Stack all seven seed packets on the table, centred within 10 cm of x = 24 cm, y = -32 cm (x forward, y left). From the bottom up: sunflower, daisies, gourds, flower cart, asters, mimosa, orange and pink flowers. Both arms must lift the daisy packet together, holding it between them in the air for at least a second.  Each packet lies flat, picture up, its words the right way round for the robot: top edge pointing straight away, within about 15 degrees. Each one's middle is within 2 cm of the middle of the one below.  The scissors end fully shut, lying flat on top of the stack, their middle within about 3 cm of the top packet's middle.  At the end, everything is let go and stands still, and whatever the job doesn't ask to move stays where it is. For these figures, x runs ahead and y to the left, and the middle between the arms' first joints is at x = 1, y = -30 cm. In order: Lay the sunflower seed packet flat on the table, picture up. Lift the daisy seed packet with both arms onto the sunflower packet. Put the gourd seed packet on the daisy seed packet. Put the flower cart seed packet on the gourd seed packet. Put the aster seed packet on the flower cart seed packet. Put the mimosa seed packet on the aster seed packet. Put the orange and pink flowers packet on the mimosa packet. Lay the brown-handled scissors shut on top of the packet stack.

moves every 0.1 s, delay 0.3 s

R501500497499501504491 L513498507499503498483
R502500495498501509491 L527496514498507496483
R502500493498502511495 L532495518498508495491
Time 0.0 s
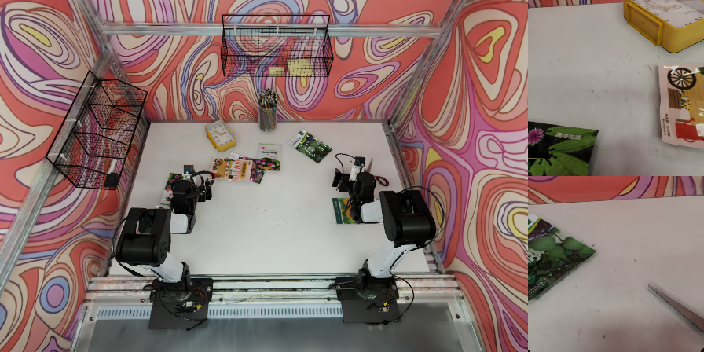C557 R585731408502536593600504497093 L435732397494542591600507503093

R503498489498502513491 L537495517497508493483
R504497486497502514491 L539499512496509493483
R503497486497502514495 L538501509495508493491
R504497485497502514491 L540500508495509493482
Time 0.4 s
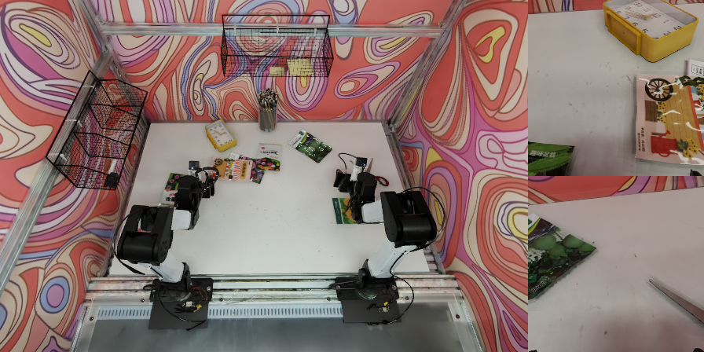C557 R585732407500538593599510495083 L442730401500542591600504498073

R503500482496502515491 L542500507495508493482
R504501481496501514495 L542499506495508493491
R504500480496501515490 L543500504494508493483
R504500479496501515491 L543500503494508493483
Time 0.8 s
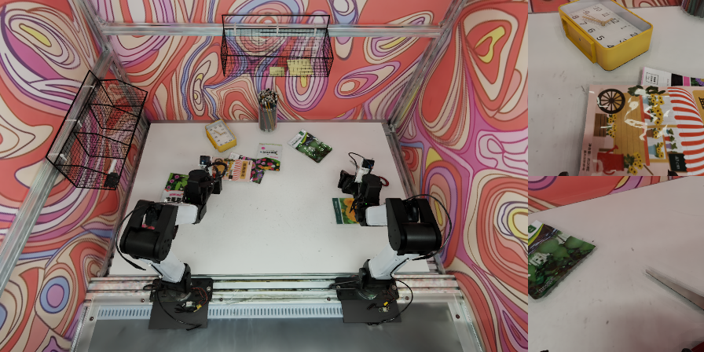C557 R587730403498539592597522492071 L454729404511545589599498488048

R504500478496501515495 L544500502494508494491
R503500477496501515491 L545501501494508494483
R503501476496501514491 L545501500493508494483
R503502475496501515495 L546501500493508494491
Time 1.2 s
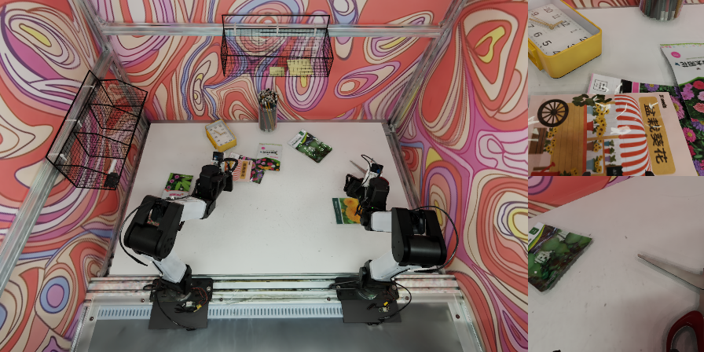C557 R590730397496541591593534489060 L468728405522547586597491479028

R501503482496500511500 L532501500495505495500
R501503482496500511494 L532502499495505496489
R501503480496499512494 L535502498494506496489
R504502475496500513500 L544501499494507495500
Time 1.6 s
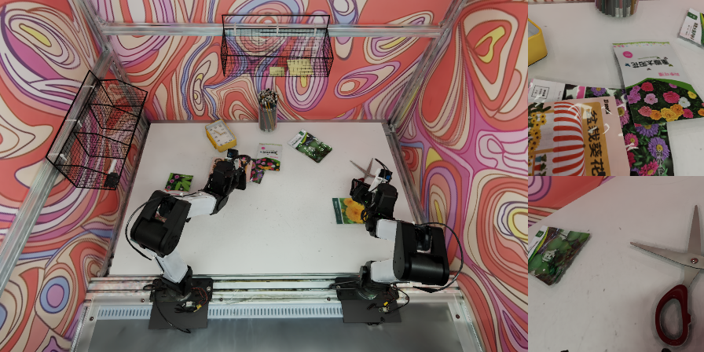C557 R592728391493542591588545486051 L482727406533549581594485471011

R501502480496500511500 L536500499495506496500
R499503480496499511500 L535501497494506496500
R499504478495499512500 L536502497493506497500
R502504474495500513500 L543502497493507496500
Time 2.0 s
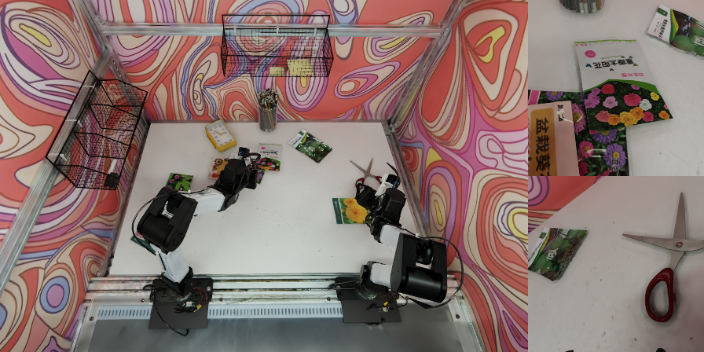C557 R595728386491542590583554483046 L494726405540551577592480465000

R499504479496499511500 L536502497495506497500
R498506479495498512500 L536504495494506497500
R498507476495498513500 L537504495493506497500
R500505473495499514500 L544502496493507496500
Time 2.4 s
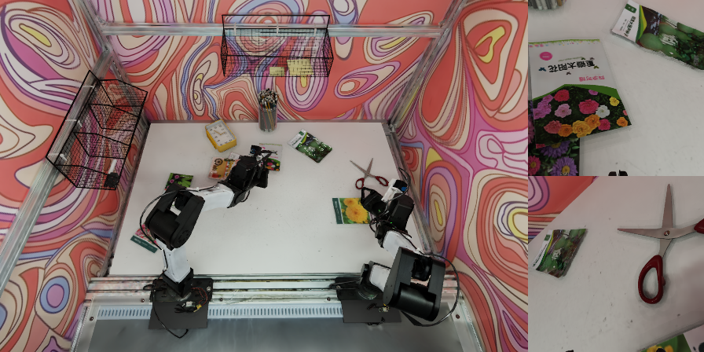C557 R597726380489543590577561480046 L506726405546552572589476460000

R496504478496498512500 L536502496494506497500
R495505479495497513500 L535503494494506498500
R495506477495497514500 L537505494493506498500
R498504475495498514500 L544504494492507497500
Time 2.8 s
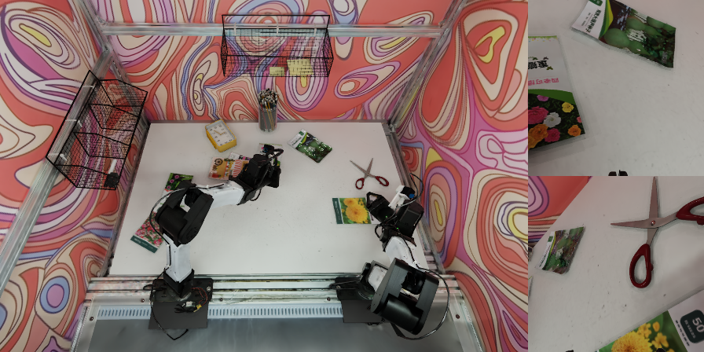C557 R600726374487543589570567478046 L518725404553553566585471456000

R495501481497497511500 L535504493493506498500
R494499482498496511500 L535505491493506498500
R496497481498496511500 L535506491492506499500
R500493479499497512500 L543506492492507498500
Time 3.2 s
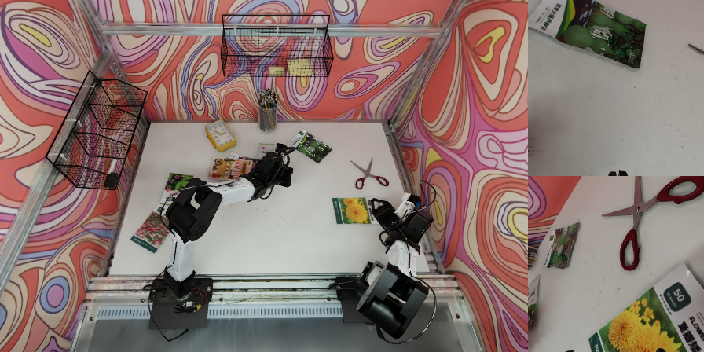C557 R602727368485545588561574473046 L530725403558555560581466452000

R496491486500496509500 L533506492493506499500
R494492486501495510500 L533508489492507499500
R493494484500495511500 L535508488492507499500
R498492481500497513500 L542507488491508499500
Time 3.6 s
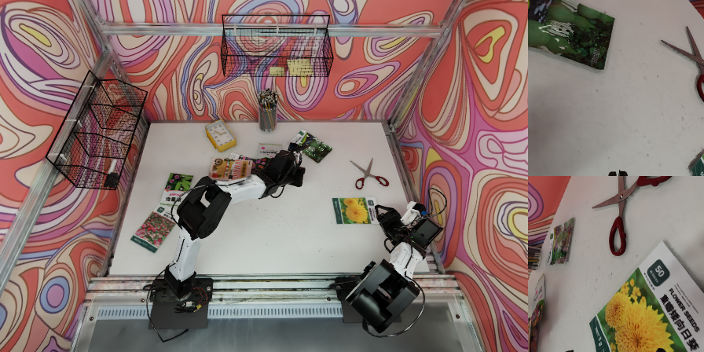C557 R604728362482546587552580469046 L541725401563556554577462449000

R496492481500497514500 L545508484491509499500
R491491481500496514500 L545509480490509500500
R488492482500495515500 L542510479490509500500
R489490484501496515500 L540511478489508501500
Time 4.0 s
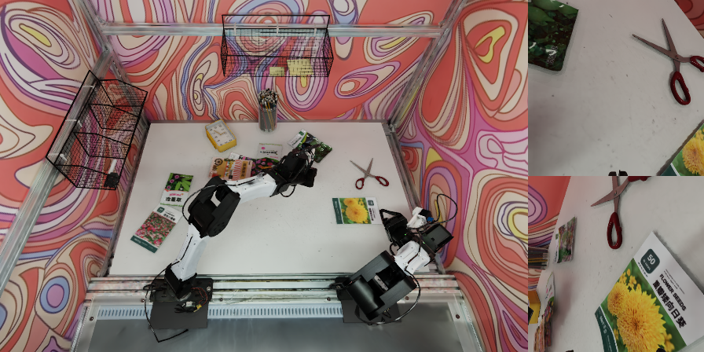C557 R606727357479545587544584467046 L553725399568557546573458446000

R491489486501497515500 L538512476489508501500
R491488488502498513500 L535513476490508501500
R491488492503498510500 L523513481491506502500
R491489495503498510500 L517513482492505502500
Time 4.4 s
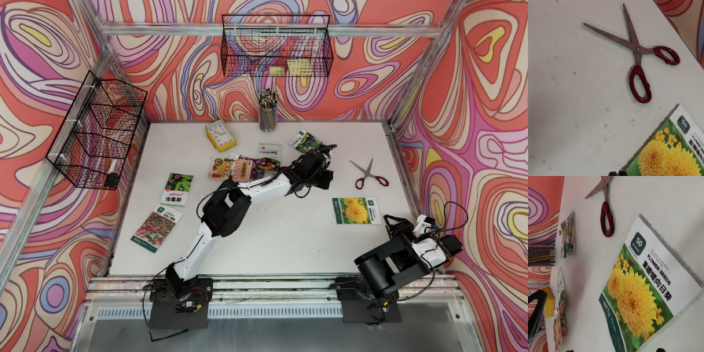C557 R608727352473546585532587463046 L567725394573558536567452443000

R493489497503499509500 L514512484493504502500
R495489498503500509500 L515510484494504502500
R496488499503500508500 L514509486495504501500
R496489499503500508500 L513509485495504501500
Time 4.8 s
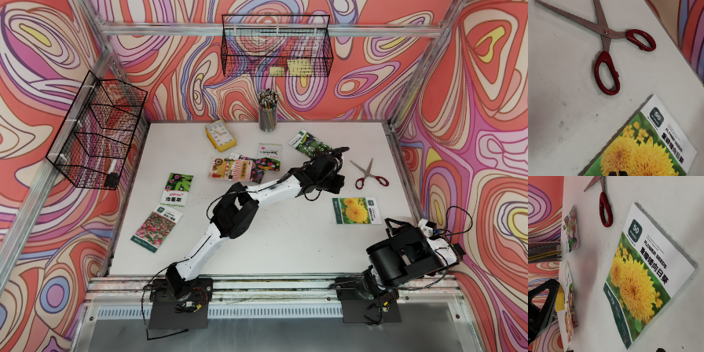C557 R607727349469544584525589462046 L576726388575560527563448442000

R496489499502501508500 L511509487495504501500
R496489499502501508500 L510509490496503501500
R496489500502501507500 L509508491496502501500
R497490500502501507500 L509509490496502501500
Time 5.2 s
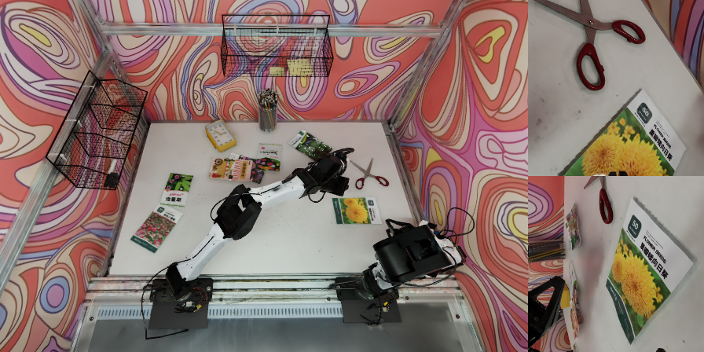C557 R607727348467544584522590462046 L580726385576561523561447442000

R496490500502501507500 L509509490496503501500
R496490500502501507500 L507508492497502501500
R496490500503501506500 L504508494497502502500
R496490500503501506500 L502508496498501502500
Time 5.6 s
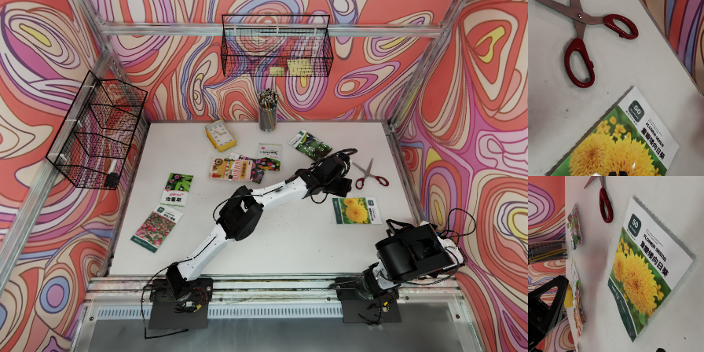C557 R608727348467543584520590461046 L582726383576561521560445442000

R496492501502501505500 L502507497
R497494501502500504500 L502508497
R498496501 L502508497
R499498500 L502507497
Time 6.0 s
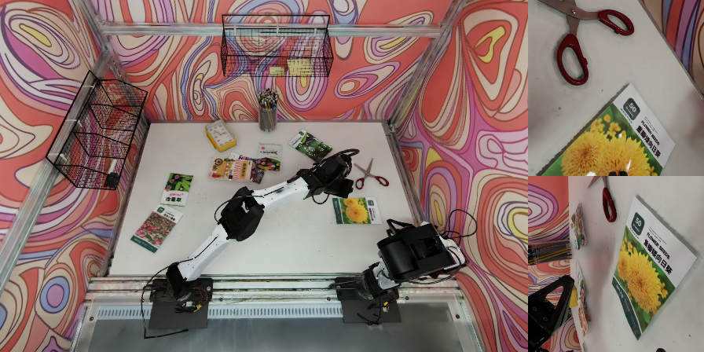C557 R607725347466541584517591462046 L583726382576562520560445442000

L502505497
L501501498
hold
L500497501
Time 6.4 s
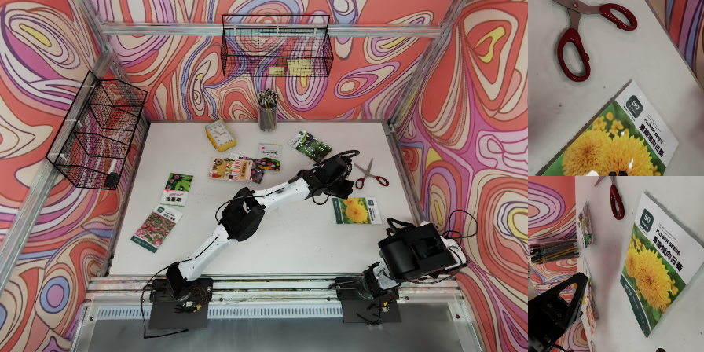C557 R607724348465539585514592464046 L583729382575563519561445442000

L500497501
L500498501
L500498501
L500498501
L500498501
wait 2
R498514506 L508511502
R496528511 L516524503
R496527510 L515525503
R497528512 L514534500
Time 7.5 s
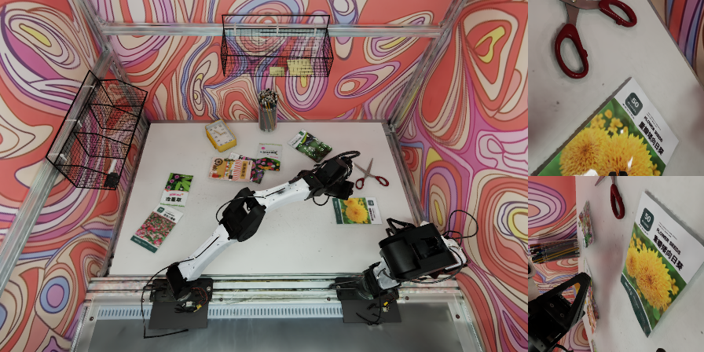C557 R607724348465539585514592464046 L584729381575563518560445442000

R502525513 L512532499
R499526513 L514525502
R501519511 L509520501
R503515510501502498500 L504519501
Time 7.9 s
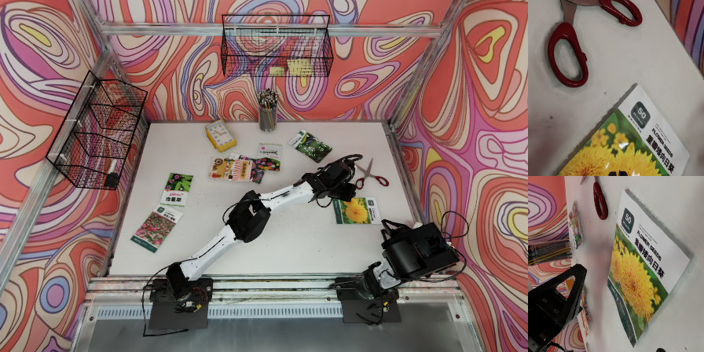C557 R605732350464540584514592463046 L588736382576563518560444442000

R503512509502502498500 L499519499
R500513508 L499518500
R499512507 L499518500
R499509506 L499521500
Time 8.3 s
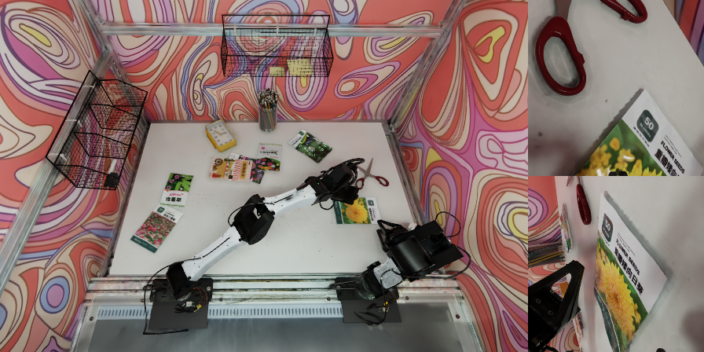C557 R605739353465540585514592462046 L592740382576562518559444442000

R499508506 L499524500
R498508505 L498526500
R497510504 L498525499
R497509502 L498521499
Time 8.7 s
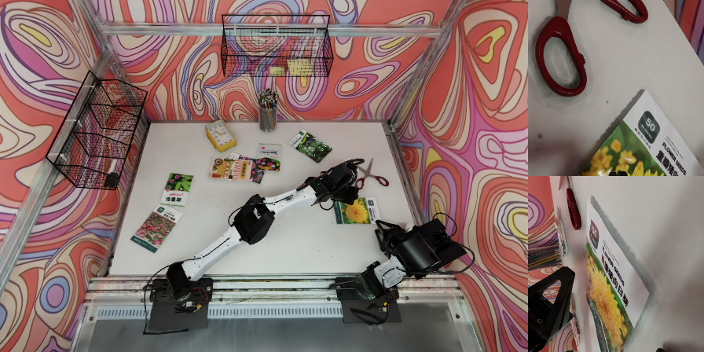C557 R605742354466540585513592462046 L592741383577562518559444442000

R497509500497500499500 L498517500
R497510499496500498500 L499515500
R497510498496500499500 L498516500
R497510498496500499500 L498516500
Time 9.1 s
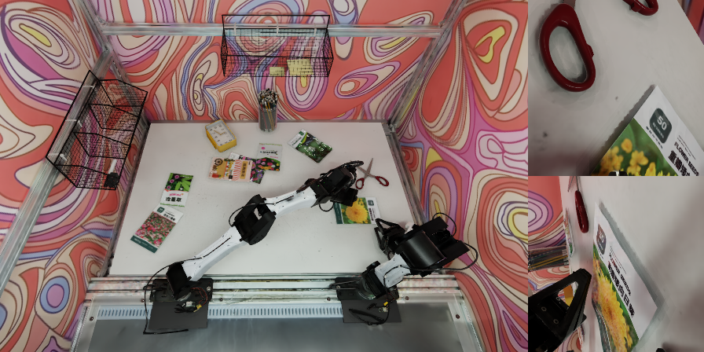C557 R605742356465536587512593466045 L592744383576562518559444442000

R497510498496500499500 L498515499
R497509497495500499500 L499510499
R497508497495500499500 L498508498
R497508497495500499500 L498508498
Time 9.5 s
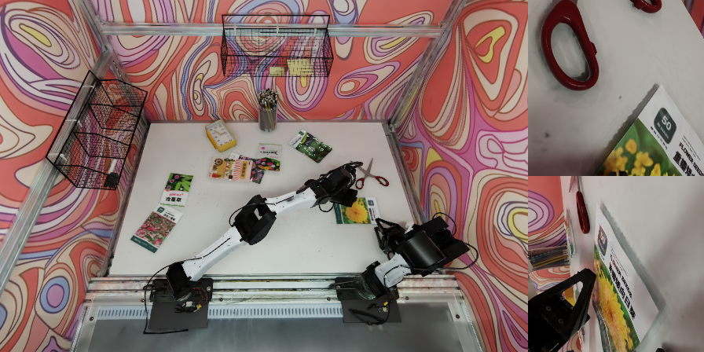C557 R605742356465535587513594467045 L592745383577562518559444442000

R498508497495500499500 L497508498
R498508497495500499500 L497508497
R498508496495500499500 L497507498
R498508496495500500500 L497507497
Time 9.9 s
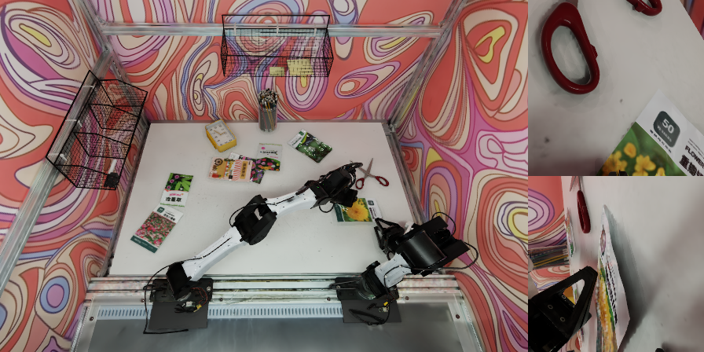C557 R604742356465535587513594468045 L592746383577561519559444441000

R498508496495500500500 L497507498
R498508496495500500500 L497507498
R498508496495500500500 L497507498
R498508496495500500500 L497507498
R498501496495501500500 L497507498
R498495496495501500500 L497507498
R501495504496503499500 L497506498
R504495514498505500500 L497506498
R503493523501505501500 L498505498
R504491529503506500500 L498505498
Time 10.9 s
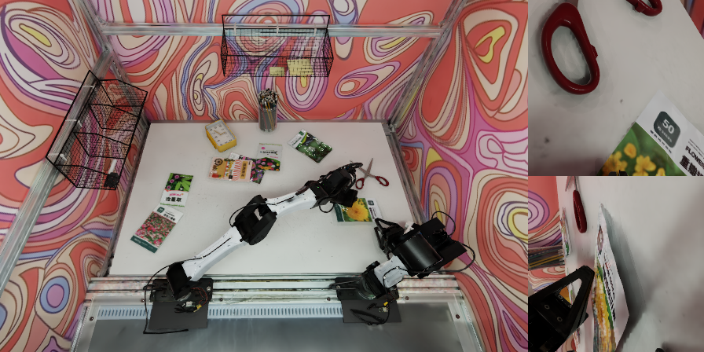C557 R604742356466539586515592464044 L592746383577561519559444441000

R499493528503504500500 L498501498
R494494525503502501500 L498497498
R496494515503501502492 L496490498
R499494506503501503492 L495483498
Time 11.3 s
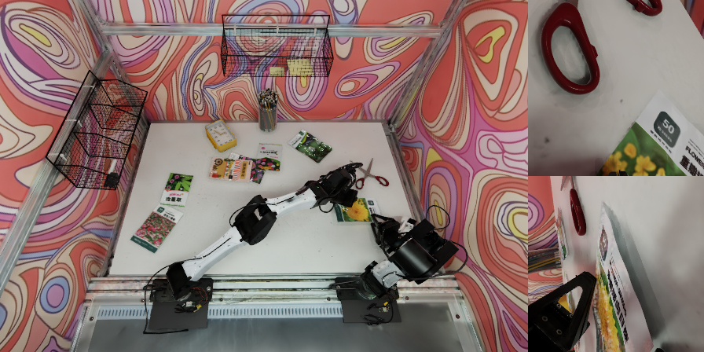C557 R602742361466540585514591462044 L592746383577561519559444441000

R502491500504501503460 L493474497
R502487500507499503463 L490466497
R502484500509498502486 L487459496
R503486500509498499500 L487453498
